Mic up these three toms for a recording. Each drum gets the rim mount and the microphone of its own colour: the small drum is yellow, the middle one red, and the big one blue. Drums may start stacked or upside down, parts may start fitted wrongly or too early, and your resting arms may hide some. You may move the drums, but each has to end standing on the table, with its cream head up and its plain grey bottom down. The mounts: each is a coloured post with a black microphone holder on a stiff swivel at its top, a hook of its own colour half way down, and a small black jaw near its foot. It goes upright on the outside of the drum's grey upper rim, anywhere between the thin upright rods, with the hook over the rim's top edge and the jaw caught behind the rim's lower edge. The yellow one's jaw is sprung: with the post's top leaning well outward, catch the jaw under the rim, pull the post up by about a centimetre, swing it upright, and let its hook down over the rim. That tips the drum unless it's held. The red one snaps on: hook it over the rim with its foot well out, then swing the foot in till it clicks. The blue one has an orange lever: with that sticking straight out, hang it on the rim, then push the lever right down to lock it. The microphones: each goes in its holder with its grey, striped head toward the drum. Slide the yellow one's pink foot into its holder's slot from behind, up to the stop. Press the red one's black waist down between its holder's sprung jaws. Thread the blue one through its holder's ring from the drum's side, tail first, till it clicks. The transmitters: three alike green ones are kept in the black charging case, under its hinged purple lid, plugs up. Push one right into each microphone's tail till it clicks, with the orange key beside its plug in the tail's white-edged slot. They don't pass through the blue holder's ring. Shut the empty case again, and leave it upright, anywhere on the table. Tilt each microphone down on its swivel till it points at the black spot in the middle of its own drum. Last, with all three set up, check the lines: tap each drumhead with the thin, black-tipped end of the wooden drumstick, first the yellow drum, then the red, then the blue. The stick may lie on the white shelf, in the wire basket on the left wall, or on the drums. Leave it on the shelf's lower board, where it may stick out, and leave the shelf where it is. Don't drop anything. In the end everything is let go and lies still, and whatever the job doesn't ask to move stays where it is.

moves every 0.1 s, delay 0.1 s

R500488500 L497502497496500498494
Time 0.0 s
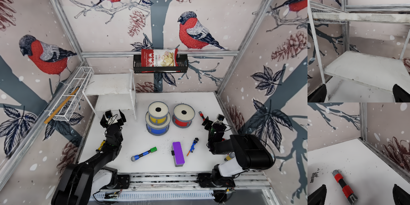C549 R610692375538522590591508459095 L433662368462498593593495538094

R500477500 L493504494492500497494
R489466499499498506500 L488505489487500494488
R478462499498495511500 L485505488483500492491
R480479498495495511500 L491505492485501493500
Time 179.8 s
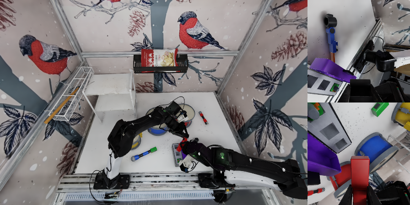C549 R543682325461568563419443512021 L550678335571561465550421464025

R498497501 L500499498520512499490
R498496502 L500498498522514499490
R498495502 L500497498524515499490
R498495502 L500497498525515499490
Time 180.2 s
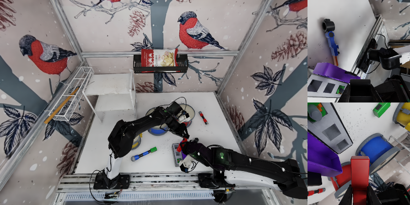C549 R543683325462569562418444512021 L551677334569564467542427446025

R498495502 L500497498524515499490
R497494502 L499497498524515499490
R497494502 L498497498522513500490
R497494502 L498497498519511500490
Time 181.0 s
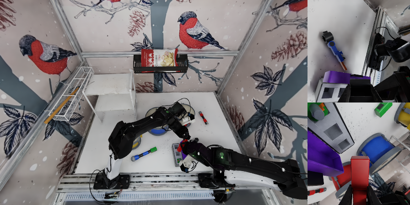C549 R543683325463569562418444513021 L552677333567569471528441424025

R496494502502500503490 L496498500507502503490
R496494502502500503490 L496498500507502503490
R497494502502500502490 L496499500507502503490
R497494502 L496499500506502502490
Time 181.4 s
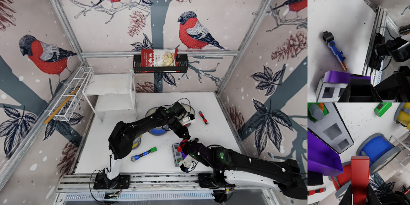C549 R543683326462569562418444512021 L552677333567569472528442424025

R497495502 L497499500506502502490
R497495502 L497500499506502502490
R498496501 L497500499506502502490
R498496501501500502524 L497500499506502502490
R498496501501500502524 L497500499506502502490
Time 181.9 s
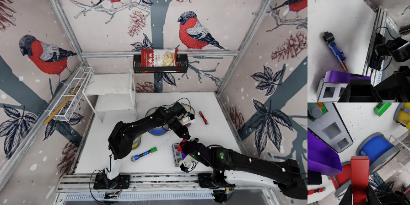C549 R543682326462568563418444511024 L552676334567569472528442423025

R498497501500501502520 L497501499505502502490
R503506498497501498500 L497500499505502502490
R503506498497501497500 L497500499504501502490
R503506497497501497500 L498499500503501502490
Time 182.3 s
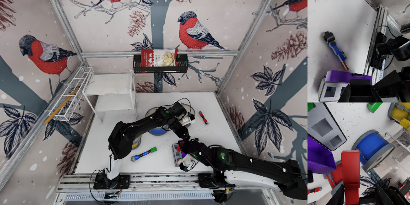C549 R542680327460565565420440510044 L551677333565571473528444422025

R503506497497500497500 L499498500
R504505497498500498500 L499497501
R509499490497500497500 L500495502
R513492483498500497500 L501495502
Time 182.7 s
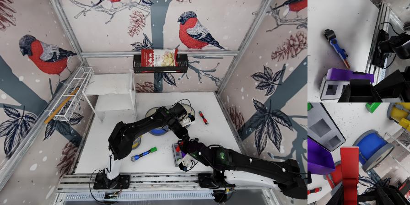C549 R541680326459565565421440510044 L551678333563573473528446421025

R523485484494503500500 L504491509502496496490
R531481489490506503500 L507488517503492494490
R540498503484509502500 L510483527504486490490
R542520511478510499500 L512479534504481488490
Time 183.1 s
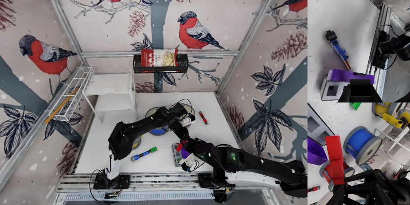C549 R545665325453558566432428515044 L552677334565572477530447420025

R537533512474507499500 L513476538505477486490
R527536507472501501500 L514471545506474484490
R519532503472498506500 L515468548506473482490
R514529501472496509500 L515468550507473481490
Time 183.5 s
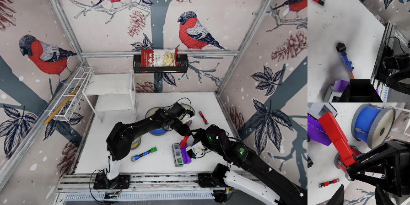C549 R560667338463566565443428540044 L556676343573568494541448426025

R511528500472496512500 L515469550507473480490
R509527500471496514500 L514469550508473480490
R508527499471497516500 L514468551508473480490
R507525499472498518500 L514468552509472479490
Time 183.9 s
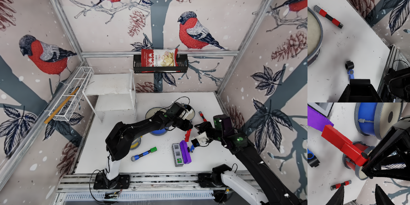C549 R568671347461573556455432558044 L560674354579559515552447433025

R507525498472499519500 L514473551508473479490
R507524498472501520500 L513482550507473480490
R506522498473502521500 L514489551507473481490
R506522498472503522500 L513495550506473482490
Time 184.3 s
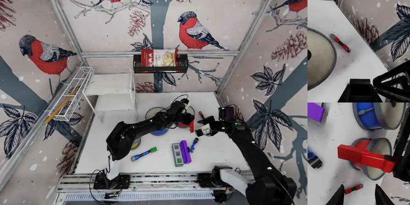C549 R575676357455577546470438573044 L563669367580545539560444443025

R506523497472504523500 L513497548507473481490
R506522497471505523500 L513491547508473480490
R505522497471506524500 L513486547509474479490
R504521497471507525500 L513481548510474478490
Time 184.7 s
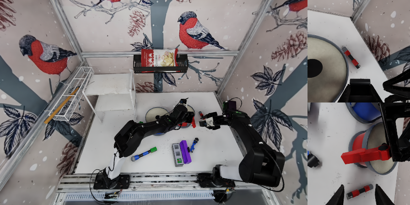C549 R583681366449577538485448584044 L567677378571538559568442456025

R505522496470508526500 L510483541510478479490
R504521495470510527500 L506488533509482481490
R503521496469510527500 L502487522507488484490
R501519494470510527500 L499485517505492488490
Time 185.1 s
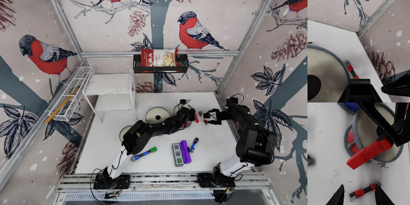C549 R591687375443575532500461592044 L570679385565527571568437462025

R495513487474508524500 L497483515504494490490
R492511483475507524500 L497483512504495491490
R490508481476507523500 L498483512504496491490
R491509483476507523500 L499484511504497492490
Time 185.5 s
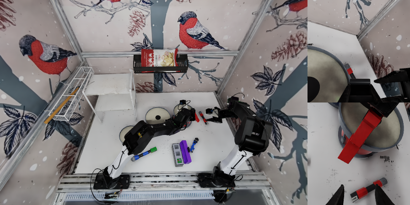C549 R595691381438573528510471595044 L570679386563525573568436464025

R490510481477506522500 L500486509503498493490
R488507478478505520500 L500489507502499494490
R486505478480505520500 L499492505502499496490
R486504477480505519500 L499495503
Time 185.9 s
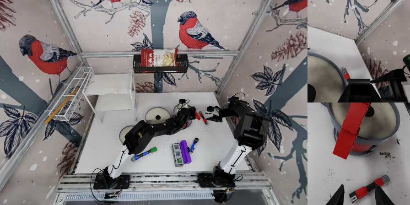C549 R597693383435571526515478596044 L570675388563520575565433463025

R487505478480505519500
R488506478480505519500
R487506478480504519500 L500502499
R485504476481504519500 L500503499
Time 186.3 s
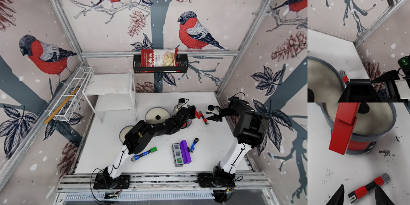C549 R599695385434570526519482597044 L570675388563518576564433463025

R484502474483503518500 L500502499
R483500473483503517500 L500502499
R483500473484502517500 L500502500
R483500473484502516500 L500502499
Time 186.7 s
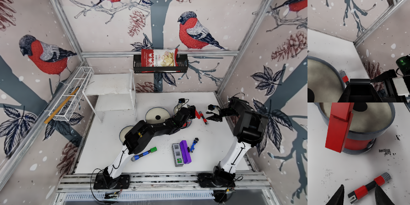C549 R599695385433570525520484597044 L570675388563518576564433463025

R483500473484502516500 L500502500
R484500474485502515500 L500502499
R485500477487501513500 L500502500
R487500480488501510500
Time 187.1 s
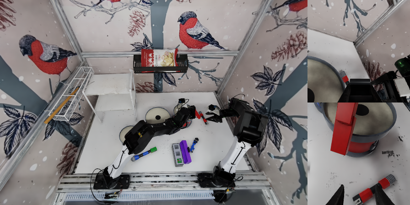C549 R597696383428566522522491597044 L570675388563518576564433463025

R490499484491500507500
R493498488493500504500
R496499491495500502500
R498499495
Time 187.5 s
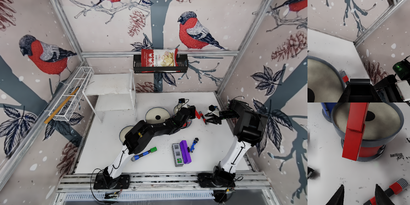C549 R595695379424562518523499597044 L570675388563518576564433463025

R499500497
hold
hold
hold
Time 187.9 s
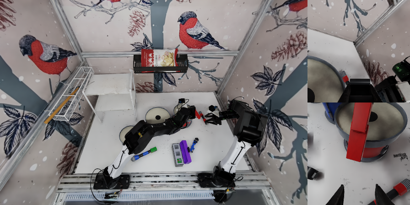C549 R595696378424562517523501597044 L570675388563518576564433463025

hold
L497503501500498503490
L495505503500497504490
L496505503500497504490
L497502502500498502490
L495500503
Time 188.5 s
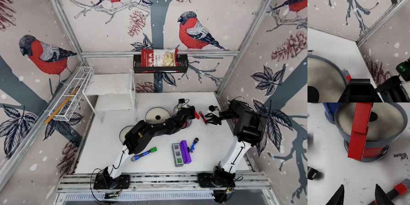C549 R595696378424562517523502597044 L569676389561521577567435464025

L492499504
L493499504
L493499503
L495499501
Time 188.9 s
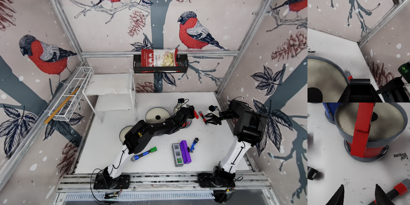C549 R595696378424562517523502597044 L568677390560521577568435465025

L497499499
L498502498
L498505498
L498507498
L499510498
L500511497
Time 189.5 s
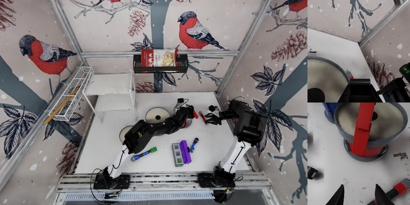C549 R595696378424563517523501597044 L568677390560521577568435465025

L501513497
L500513497
L500511497
L502508496502500504490
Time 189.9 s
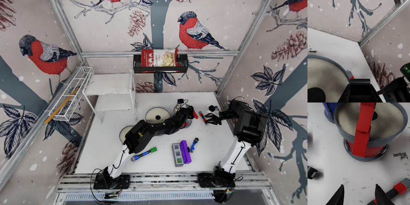C549 R595696378424563517523501597044 L568678390560520577567435465025

L504507494504500508490
L507505493508500515490
L509504493511499520490
L512504492512499525490
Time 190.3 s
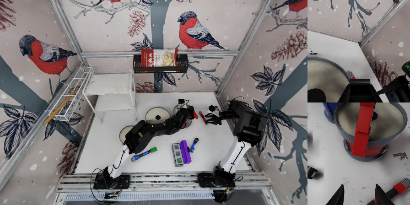C549 R595696378424563517523501597044 L569677390559520578572443461025

L513505492513498527490
L512505491513498527490
L511505491513498527490
L511506491513498528490
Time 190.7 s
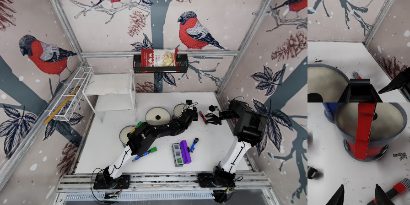C549 R595696378424563517523501597044 L573677388552523582584467456025

L512507491514499528490
L512508491514500529490
L511508492514500528490
L510510492514500529490
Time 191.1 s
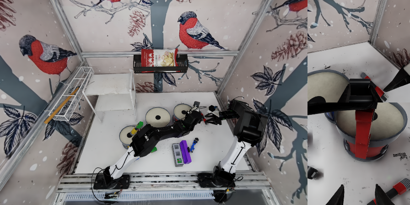C549 R595696378424563517523501597044 L577677386546524585588495453025

L509510493513499527490
L505509495509499521490
L504510496507498518490
L503509496506498516490
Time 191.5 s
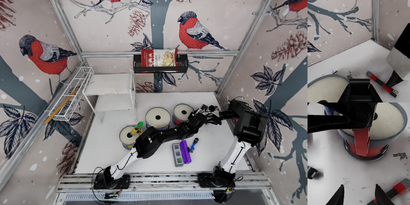C549 R595696378424563517523501597044 L581677384543523587587518453025

L501509498505498513490
L499508498503499510490
L495507500500499505490
L493507502498499502490
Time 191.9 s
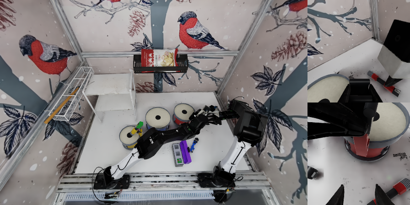C549 R595696378424563517523501597044 L582677383542522588586523454025

L492506502497499499490
L492506500495500496490
L493506500495500497490
L493506500495500498490
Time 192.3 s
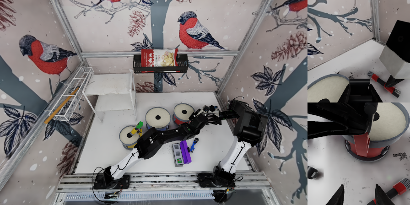C549 R595696378424563517523501597044 L581677384541521589587520455025

L495507499496500500490
L495507499496500500490
L495507498496501500490
L495506498496501500490
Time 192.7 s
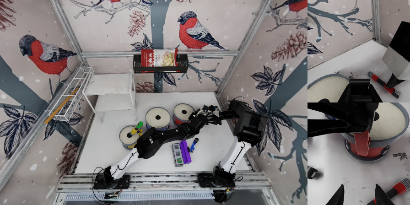C549 R595696378424563517523501597044 L581677384541521589587519455025

L496507498496501501490
L497507498497500502490
L498507498498500503490
L498507498498500503490
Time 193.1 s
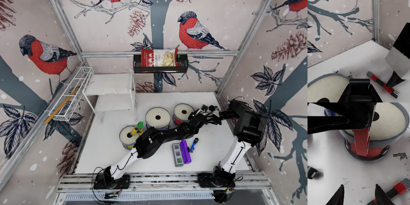C549 R595696378424563517523501597044 L580677384542522588587516454025

L498507498498500504490
L499507499499500503490
L499506499499500503490
L499506500
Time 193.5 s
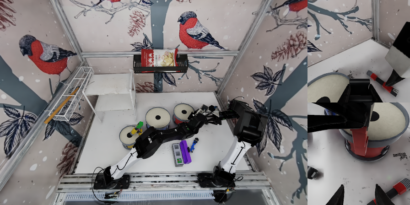C549 R595696378424563517523501597044 L580677383543523587587516453025

L499506499
L499506500
L500506500
L500506499
L500506500
R501498501499503499500 L500506500500500502532
R503495502497507497500 L500506500500500502532
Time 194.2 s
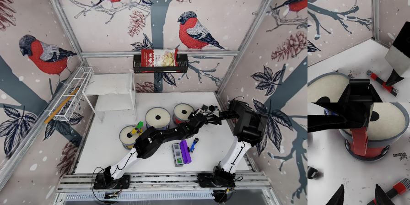C549 R595696378424563517523501597044 L580678383542524587587517453029

R505492503495513494500 L500504500500500501526
R508490504493518492500 L504488502503500495500
R511492506492521490500 L502479494504500492500
R512495508490523490500 L498476486504500492500
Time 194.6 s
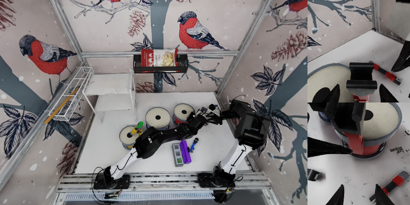C549 R597692378431568524537505593044 L578684382540531586585522452055

R511499509489524490506 L492474478504499492500
R511502509489524489506 L491459474505499490500
R511503509490524489505 L498442481507499486500
R513503510490525489500 L503436491508499483500
